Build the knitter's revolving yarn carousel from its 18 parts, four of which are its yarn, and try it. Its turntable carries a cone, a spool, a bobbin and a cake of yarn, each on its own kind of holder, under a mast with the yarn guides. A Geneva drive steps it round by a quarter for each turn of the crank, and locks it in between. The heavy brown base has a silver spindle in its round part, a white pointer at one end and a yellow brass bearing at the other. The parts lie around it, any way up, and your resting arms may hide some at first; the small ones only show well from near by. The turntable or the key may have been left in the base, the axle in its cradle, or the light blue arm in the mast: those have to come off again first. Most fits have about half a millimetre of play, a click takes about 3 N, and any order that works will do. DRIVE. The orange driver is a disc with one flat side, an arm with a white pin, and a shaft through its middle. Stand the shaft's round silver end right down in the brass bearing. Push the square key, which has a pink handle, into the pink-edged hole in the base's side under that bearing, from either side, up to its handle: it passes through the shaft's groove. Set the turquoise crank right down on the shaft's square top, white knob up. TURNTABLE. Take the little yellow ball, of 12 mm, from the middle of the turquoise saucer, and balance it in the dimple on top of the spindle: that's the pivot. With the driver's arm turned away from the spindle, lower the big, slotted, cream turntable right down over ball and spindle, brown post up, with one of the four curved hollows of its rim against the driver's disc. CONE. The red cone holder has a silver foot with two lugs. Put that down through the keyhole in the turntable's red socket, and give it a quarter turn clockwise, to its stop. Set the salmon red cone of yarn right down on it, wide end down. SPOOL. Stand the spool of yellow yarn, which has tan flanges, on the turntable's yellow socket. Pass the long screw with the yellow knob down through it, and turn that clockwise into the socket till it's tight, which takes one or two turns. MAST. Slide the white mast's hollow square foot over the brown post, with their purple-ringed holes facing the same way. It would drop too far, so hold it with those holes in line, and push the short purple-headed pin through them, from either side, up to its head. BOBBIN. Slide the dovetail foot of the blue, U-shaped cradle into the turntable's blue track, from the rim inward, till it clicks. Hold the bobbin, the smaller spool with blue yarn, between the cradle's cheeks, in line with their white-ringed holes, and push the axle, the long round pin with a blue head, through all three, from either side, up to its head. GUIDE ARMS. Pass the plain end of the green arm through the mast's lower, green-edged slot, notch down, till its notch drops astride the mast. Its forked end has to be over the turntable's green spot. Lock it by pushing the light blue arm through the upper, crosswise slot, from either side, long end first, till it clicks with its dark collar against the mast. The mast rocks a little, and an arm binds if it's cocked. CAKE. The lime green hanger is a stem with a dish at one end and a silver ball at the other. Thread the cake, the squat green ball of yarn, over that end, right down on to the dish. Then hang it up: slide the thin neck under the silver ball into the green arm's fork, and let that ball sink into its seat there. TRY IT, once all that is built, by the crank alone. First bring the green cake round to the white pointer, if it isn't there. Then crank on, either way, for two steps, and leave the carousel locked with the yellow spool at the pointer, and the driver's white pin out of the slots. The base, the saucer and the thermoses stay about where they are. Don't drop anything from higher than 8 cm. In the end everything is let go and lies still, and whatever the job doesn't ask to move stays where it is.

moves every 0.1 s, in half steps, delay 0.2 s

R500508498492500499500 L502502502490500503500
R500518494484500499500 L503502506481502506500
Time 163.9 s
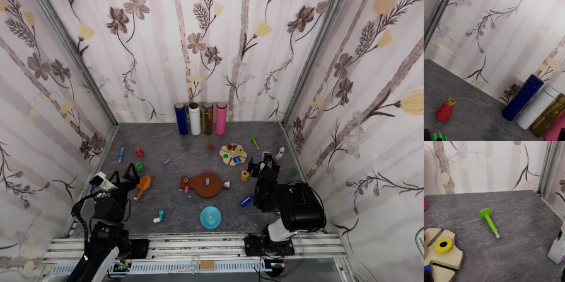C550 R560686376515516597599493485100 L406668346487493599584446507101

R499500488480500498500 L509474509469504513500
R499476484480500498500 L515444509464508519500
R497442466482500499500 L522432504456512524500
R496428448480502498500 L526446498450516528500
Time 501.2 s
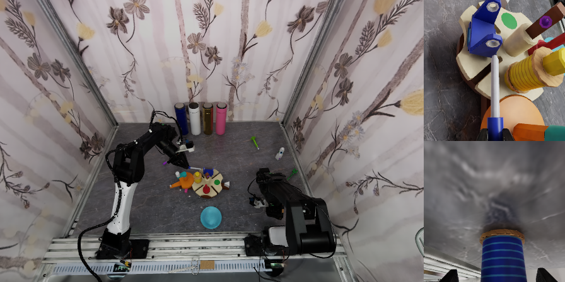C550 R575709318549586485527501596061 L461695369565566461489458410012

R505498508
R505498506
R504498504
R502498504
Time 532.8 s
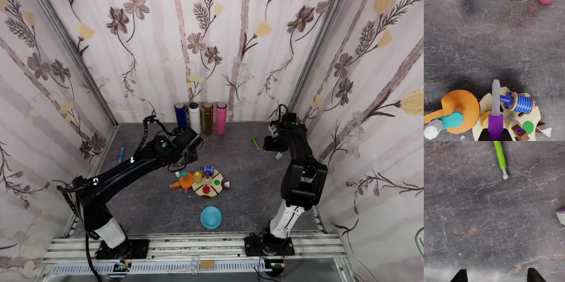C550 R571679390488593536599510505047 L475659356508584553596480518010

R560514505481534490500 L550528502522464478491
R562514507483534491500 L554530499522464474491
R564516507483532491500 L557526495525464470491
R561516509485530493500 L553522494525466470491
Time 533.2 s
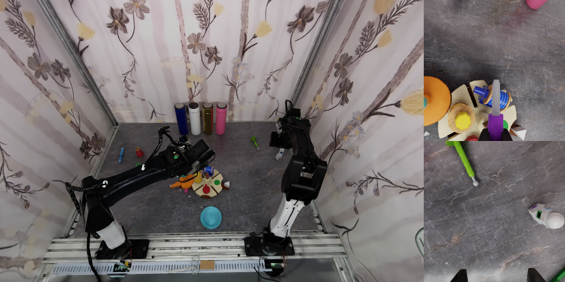C550 R579678392498594533599506490047 L486664353510580559590468528010

R562530507485530493500 L551522488523466468491
R562542505483530493500 L549524484523466468491
R556548505483528493500 L540522483521468470491
R538540503486520495500 L536524479519470469491
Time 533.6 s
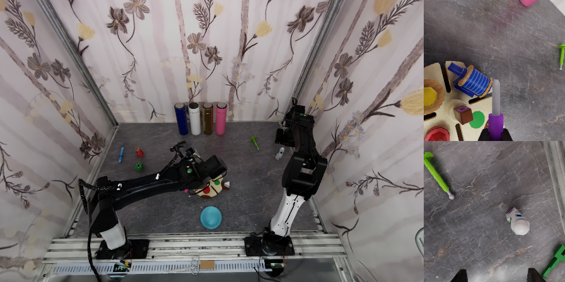C550 R588677395506595530597502476047 L497671348515574565581453535010

R522530498490512497500 L532526475519472469491
R512520497492506497500 L528522476518474471491
R508518499492502497500 L522524474516478475491
R508518499492502499500 L514522481516480477491
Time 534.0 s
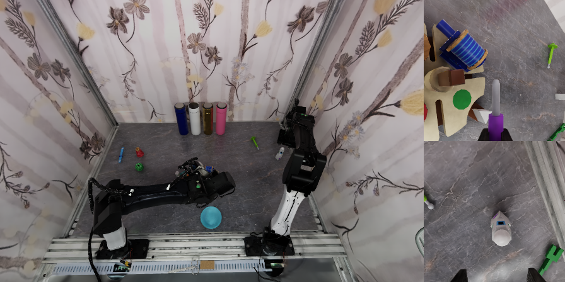C550 R592681396510596526595499468047 L505677341519569570569440540010

R508516499494502500500 L507518485516482481491
R506516499494502500500 L505514488513484485491
R504514496 L500504498513486491491
R504508496 L487500511513488493491
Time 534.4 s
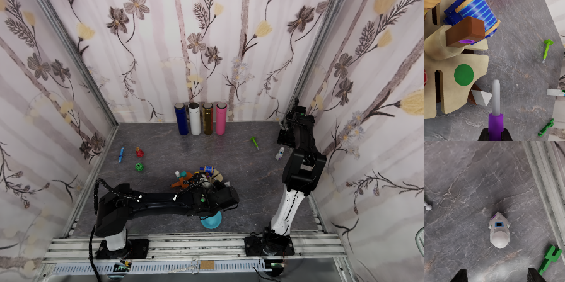C550 R593682396511596525594498467047 L510683335523565572560432542010

L476500520512488497491
L472502522512490499491
L474492522512490497491
L474488526512490497491
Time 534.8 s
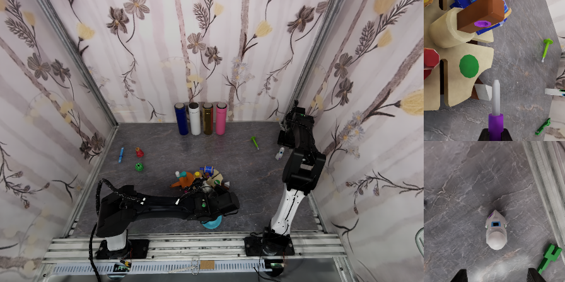C550 R593683396511597522594497467047 L510686333524564573556429543010

L472484528512490497491
L472478528512490495491
L476472524512490497491
L482466523512492497491
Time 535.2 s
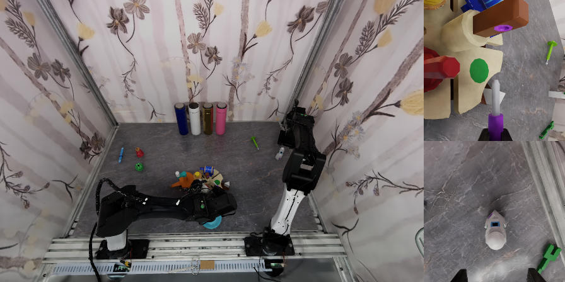C550 R593683396511597523594497466047 L508690334524563574555429543010

L484460521512492497491
L484460521510492497491
L482462519510492499491
L482462519510492499491
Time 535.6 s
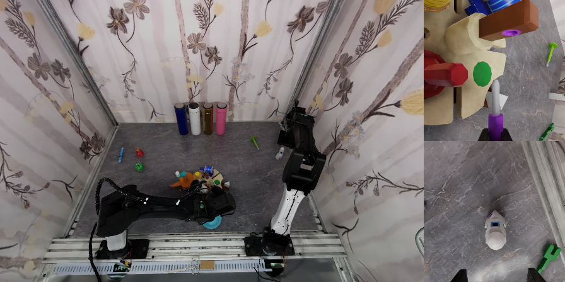C550 R593683396511597523594497466047 L508691335524563574554428544010

L485466515510494499491
L487478511508496501491
L492492505
L496502502
